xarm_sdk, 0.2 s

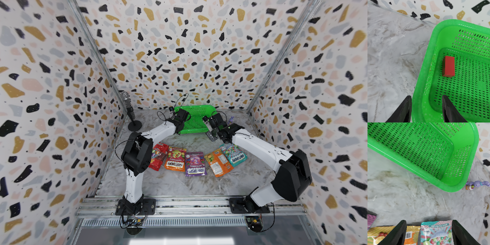R 382 -146 172, 62 -6 -79, 46 -78 42, 56. L 492 114 137, 73 19 -66, 34 -93 10, 40. Camera -57 64 791, 64 -2 -77, -1 -100 2
right.set_servo_cartesian([382.2, -145.6, 172.0, 151.8, -26.9, 44.2])
right.set_gripper_position(508)
left.set_servo_cartesian([492.3, 113.8, 137.0, 171.0, -48.0, 26.7])
left.set_gripper_position(362)

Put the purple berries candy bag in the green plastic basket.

right.set_servo_cartesian([352.0, -131.6, 183.8, 143.3, -26.4, 52.3])
right.set_gripper_position(509)
left.set_servo_cartesian([462.4, 127.4, 158.5, 157.0, -43.7, 34.2])
left.set_gripper_position(367)
